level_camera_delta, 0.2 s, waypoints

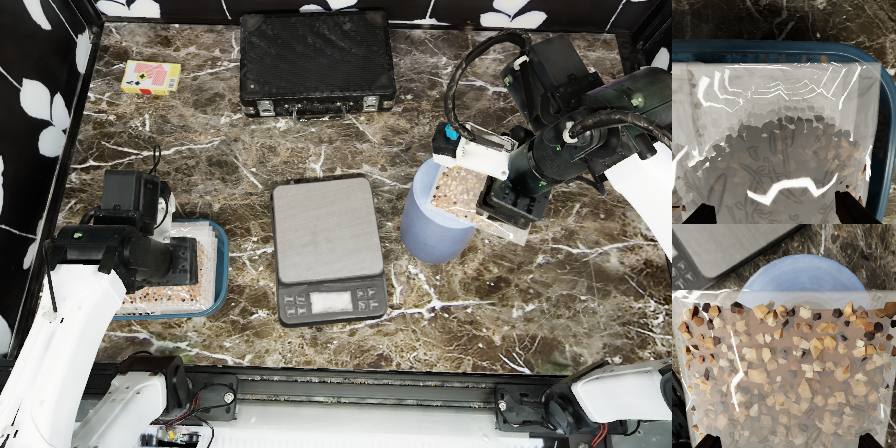R 211 582 259, -16 98 13, 38 -6 92, 59. L -250 728 199, -2 98 20, 100 1 4, 59. Camera 821, 1 94 35, 100 -1 0

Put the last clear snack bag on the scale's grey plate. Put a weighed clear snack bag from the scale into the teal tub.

R421497533499543505486 L502499505505502498487
